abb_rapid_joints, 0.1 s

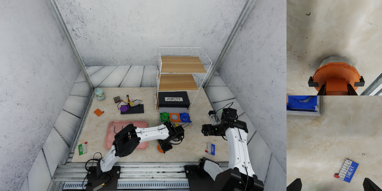R joints -23 59 56 -70 -7 -22, 198 -367 160, 33 0 -95, 0 -100 0, 84. L joints -70 124 99 -68 0 0, 141 -71 43, -2 5 -100, -93 -35 0, 24. Camera -135 56 890, 66 0 -75, -1 -100 0
T_ROB_R: MoveAbsJ [-23.1,59.2,56.2,-69.5,-7.3,-22.4], vmax, fine, tool0;
T_ROB_R: g_MoveTo 84.3;
T_ROB_L: MoveAbsJ [-69.5,124.2,98.9,-68.2,0.4,-0.5], vmax, fine, tool0;
T_ROB_L: g_MoveTo 23.6;

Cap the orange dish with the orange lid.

T_ROB_R: g_MoveTo 84.4;
T_ROB_L: g_MoveTo 16.0;
